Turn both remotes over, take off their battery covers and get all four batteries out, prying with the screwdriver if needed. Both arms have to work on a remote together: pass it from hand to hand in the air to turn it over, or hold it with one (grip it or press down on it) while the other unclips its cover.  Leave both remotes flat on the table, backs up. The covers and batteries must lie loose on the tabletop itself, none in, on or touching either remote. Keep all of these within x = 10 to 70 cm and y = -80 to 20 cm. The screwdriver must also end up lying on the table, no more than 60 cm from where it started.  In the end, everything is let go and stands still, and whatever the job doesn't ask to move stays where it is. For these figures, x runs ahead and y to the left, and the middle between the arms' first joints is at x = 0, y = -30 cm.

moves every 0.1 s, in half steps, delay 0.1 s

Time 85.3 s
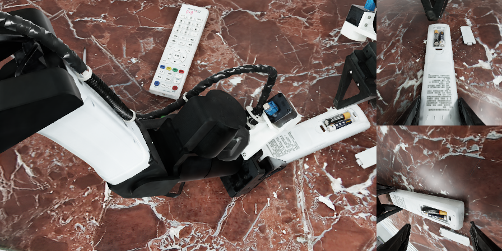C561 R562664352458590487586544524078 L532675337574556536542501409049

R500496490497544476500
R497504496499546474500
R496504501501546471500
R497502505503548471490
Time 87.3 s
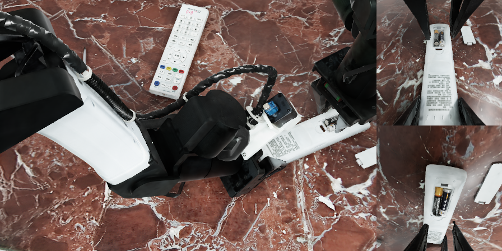C561 R552665345492600498548502413033 L532675337574557536542502409049

R515502513508520478500
R520506510506508480500
R518506511507502482500
R518506511507498482500
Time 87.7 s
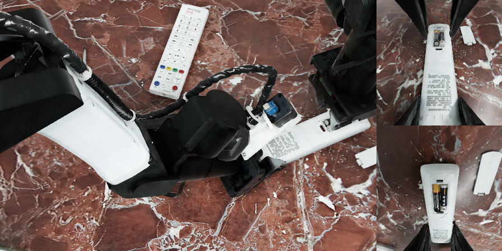C561 R552664345495600498539500408033 L532675337574557536542502409049

R516506511507496482500
R514504511507496484500
R510502510508496488500
R508500511507496493500
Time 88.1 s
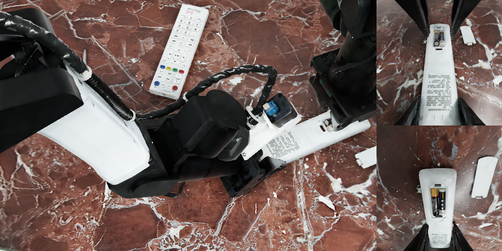C561 R553665346500600499540499408033 L532675337574557536542502409049

R505500507505498495500
R503500504
hold
hold
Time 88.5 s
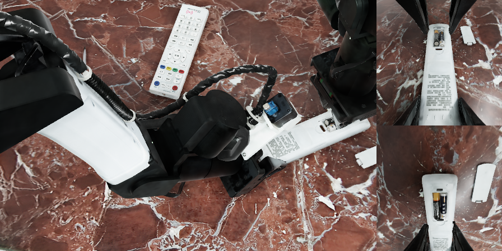C561 R554665347503600501540500408033 L532675337574557536542502409049

hold
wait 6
R499510496
R500516498
R498520498500498498500
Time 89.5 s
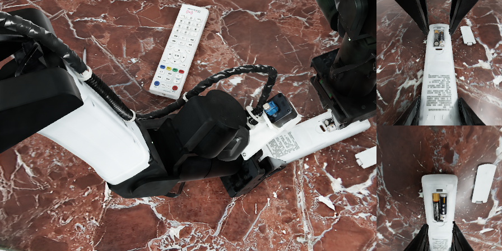C561 R554666346503600501540500408033 L532675337574557536542502409049

R496520503
R496522503
R500524502
R502528502
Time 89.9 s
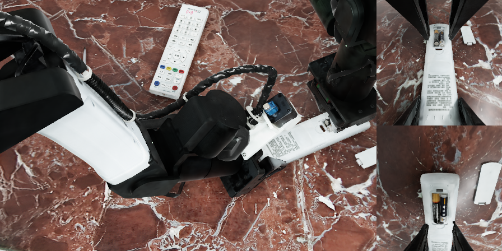C561 R554668346503600502541500409033 L532675337574557536542502409049

R503524504
R503518504
R503512504
R504510501
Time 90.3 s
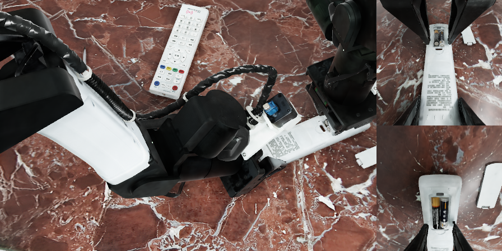C561 R553670346503600502541501409033 L532675337574557536542502409049

R504510499
R504508499
R504506499
R502502500
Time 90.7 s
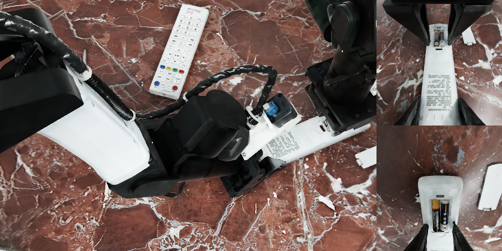C561 R554671346504600501541500409033 L532675337574557536542502409049

hold
R502500500502500500495
R502500500502500500495
R500500500502500500494
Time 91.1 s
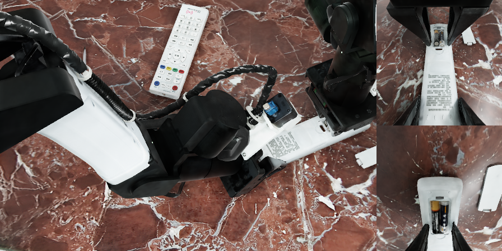C561 R554671346504600501541499409028 L532675337574557536542502409049

R500500500502500500494
R500500500502500500494
R500500502502500500494
R498500502502500500494
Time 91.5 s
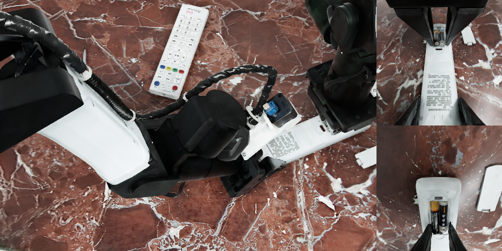C561 R554671346504600502541500409020 L532675337574557536542502409049

R500500502500500500494
R500500500500500500494
R500500500500500500495
R498488498500500500495
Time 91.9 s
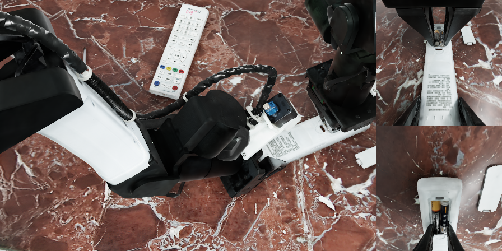C561 R554671346504600502541500409018 L532675337574557536542502409049

R493478497500500500507
R490456510503500493500
R485432527506502487500
R487434558507502484500
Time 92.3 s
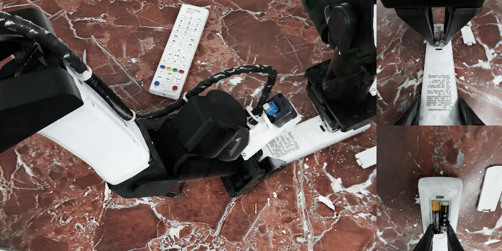C561 R553668348507600503543500410016 L532675337574556536542502409049

R497456578507504482507
R511490555499506484500
R518504552495506485500
R517500558497504486507
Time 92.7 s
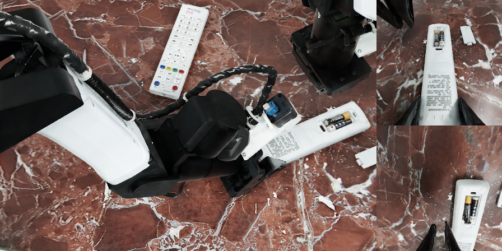C561 R550664360515599507543500410012 L532675337574556536542502409049

R512490563500504490500
R514508542500504492500
R520522517497504493507
R518530507497502494500
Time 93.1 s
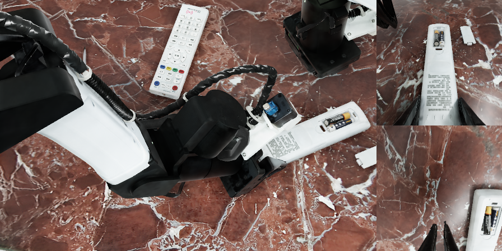C561 R550666366518598509543501410009 L532675337574556536542502409049

R514532508
R514532508497502496514
R512524510
R512520508500502498495
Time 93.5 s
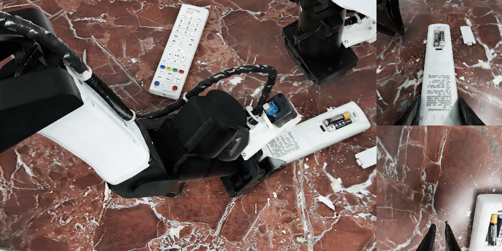C561 R551671367519598508543499410021 L532675337574556536542502409049

R513518506500502498494
R513518504498502498494
R511518506
R511518506
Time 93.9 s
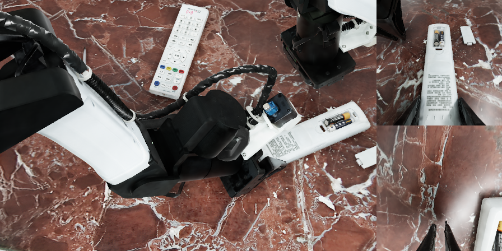C561 R551673367519598508543499410010 L532675337574556536542502409049

R513514504
R513510502
R513506502
R513504502
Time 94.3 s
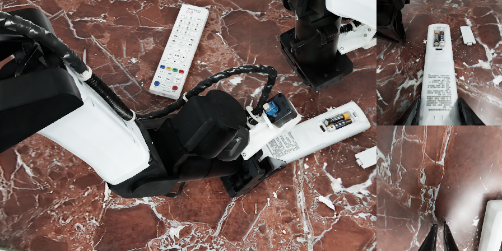C561 R550674367519598509543500410010 L532675337574556536542502409049

R513504502
R515504501
R513504502
R507500503
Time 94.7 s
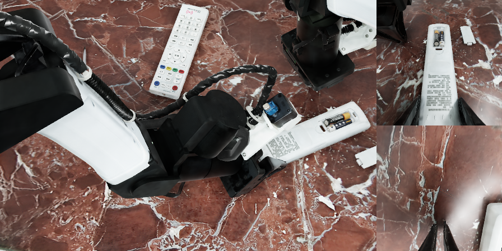C561 R552675367520598507542498409010 L532675337574556536542502409049

R501496504
R496494503
R496494503
R496494503
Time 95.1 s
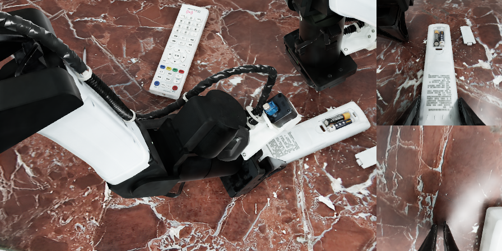C561 R552675368520598507542498409010 L532675337574556536542502409049

hold
hold
hold
hold
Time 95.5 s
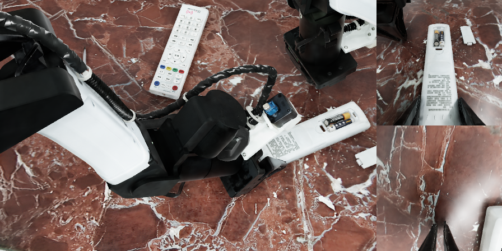C561 R552675368520598507542499409010 L532675337574556536542502409049

hold
R500470500499500504510
R500438498498500509510
R499432472497500515518
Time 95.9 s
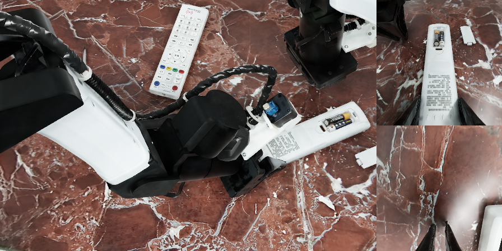C561 R552671368519598507542498409022 L532675337574556536542502409049

R501436441496500519513
R502452418494502520507
R499460421496502521500
R494472436499502518500
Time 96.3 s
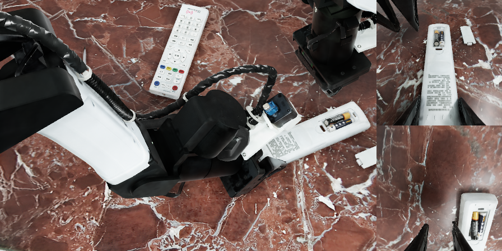C561 R554666357514599503542496409032 L532675337574556536542502409049

R489482455501502516500
R490488467503502516500
R487490474505502515500
R489490474505502515500
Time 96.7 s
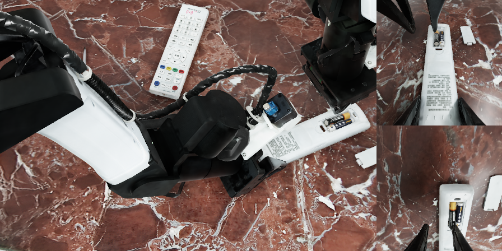C561 R554667352512599501542495409032 L532675337574556536542502409049

R488488478505502515500
R488486480507502515500
R488488482507500513500
R488488480505500513500
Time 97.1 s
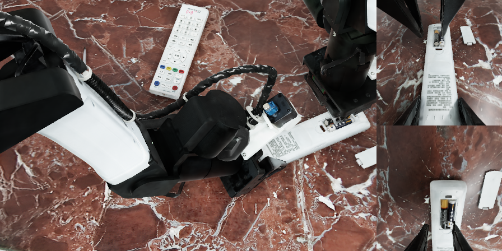C561 R554667349510600500542496409032 L532675337574556536542502409049

R488488482505502513500
R488486488504502511500
R488486490506502511500
R489484496506502509500
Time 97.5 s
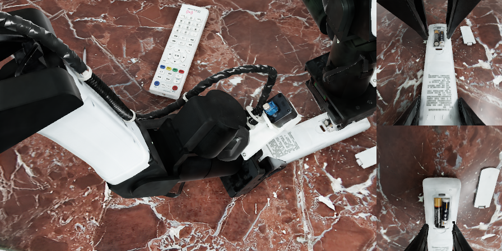C561 R554668347508600500542496409032 L532675337574556536542502409049

R491484496506502509500
R491484496506502509500
R489484496506502509500
R491486496503502507500
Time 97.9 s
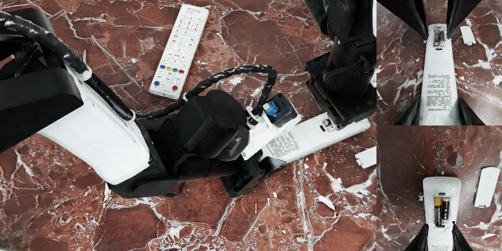C561 R554667347507600501542498409032 L532675337574556536542502409049

R493492497503502506500
R497500496
R499504496
hold
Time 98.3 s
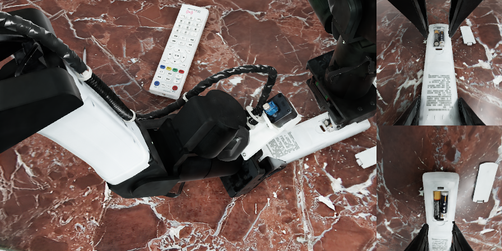C561 R553666346505600502542500409032 L532675337574556536542502409049

hold
hold
hold
R502510502
R502516502
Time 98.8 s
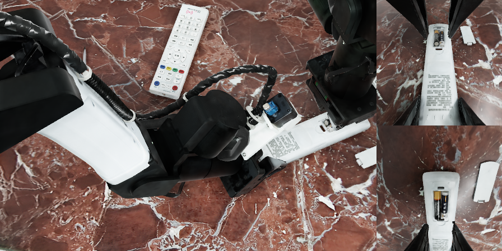C561 R553666346504600502541500409032 L532675337574556536542502409049

R504520501
R503522504
R503522504
R503524504
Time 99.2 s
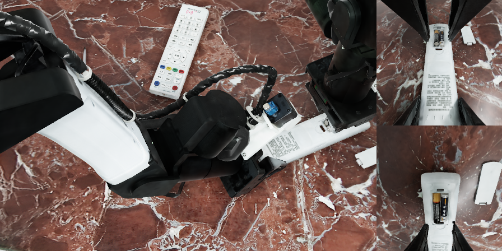C561 R553668346504600503541501409032 L532675337574556536542502409049

R505528503
R504528501
R504524501
R504522501
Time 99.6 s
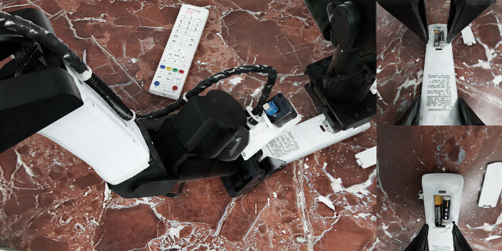C561 R553669347504600504541503409032 L532675337574556536542502409049

R504520499
R506520499494500499500
R506520499494500499500
R506520497494500499500
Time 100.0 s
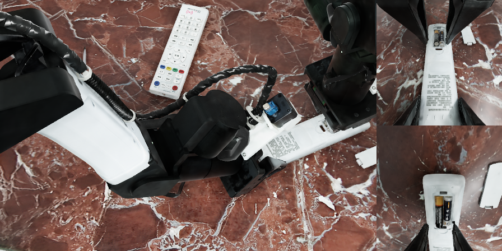C561 R553670347504600504541502409032 L532675337574556536542502409049

R502512498
R500506500
R500506500
R500506500
R500506500
R500506500
R500506500
R500504500
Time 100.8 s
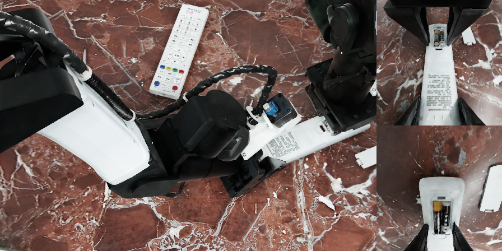C561 R554671347504600502541501409032 L532675337574557536542502409049

R500506500
R500504500
R500504500
R500504500500500498495
R500504500500500498495
R500504500500500500494
R498504502502500500494
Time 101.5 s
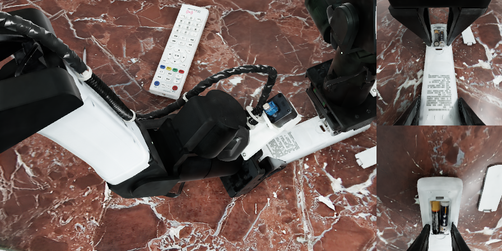C561 R554671346504600501541500409026 L532675337574557536542502409049

R498504502502500500494
R499504504502500500494
R499504504502500500494
R497504505502500500494
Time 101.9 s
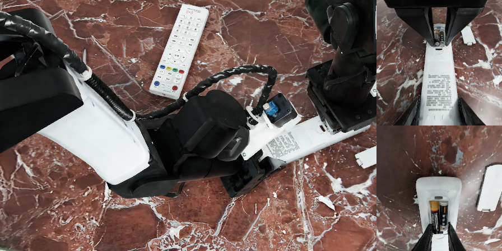C561 R554671346504600501541500409018 L532675337574557536542502409049

R498504502502500500494
R498502502502500500494
R498502502502500500494
R498502502502500500495
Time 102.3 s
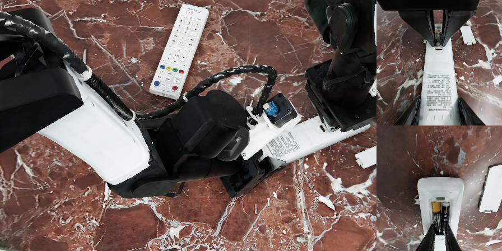C561 R554671347504600501542500409013 L532675337574557536542502409049

hold
hold
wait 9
R502502500500502500495
R502502500500502500495
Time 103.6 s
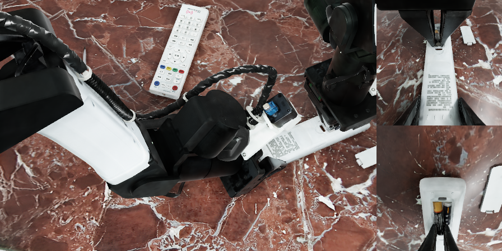C561 R554671347504600502542500409010 L532675337574557536542502409049

R502502500500502500495
R500502498500500500507
R497492496
R495480495
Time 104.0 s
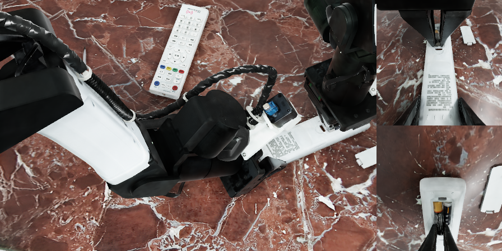C561 R553671347504600502542500409010 L532675337574557536542502409049

R491458506502502491500
R489436516505502485500
R487436549507502482500
R492446573509502484500
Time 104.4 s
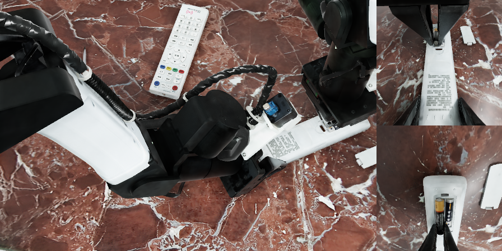C561 R551667352508600504542500409010 L532675337574557536542502409049

R502462585507502484500
R511472579502502481500
R513470548501502485500
R515472548503502485500
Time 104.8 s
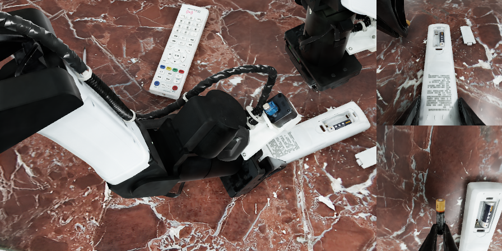C561 R548668365513599507542501409010 L532675337574557536542502409049

R517474548501502485500
R515474548504502487500
R518490529502502489500
R521498504500500492500
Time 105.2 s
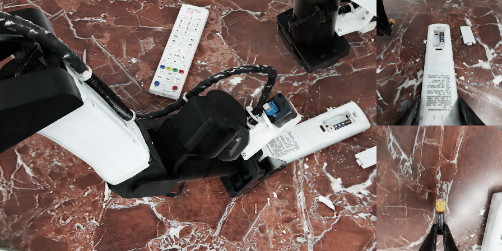C561 R549670371517598507541499409009 L532675337574557536542502409049

R517500503501500494500
R515504503
R513506506
R513498504
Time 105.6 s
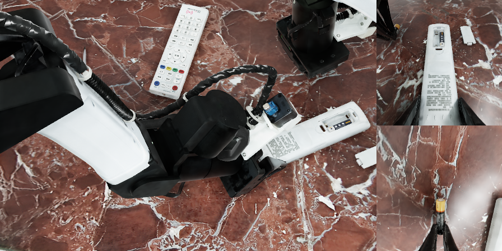C561 R549674371518598506541498409010 L532675337574557536542502409049

R513492506
R513490504
R515496503
R515502501
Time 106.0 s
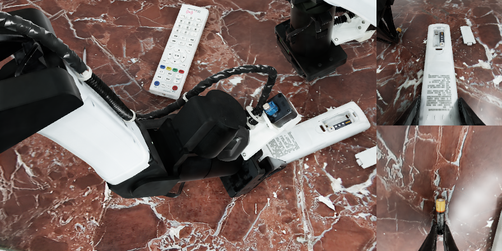C561 R549675371518598506541498409010 L532675337574557536542502409049

R515504501
R515502501
R515502501
R515502501
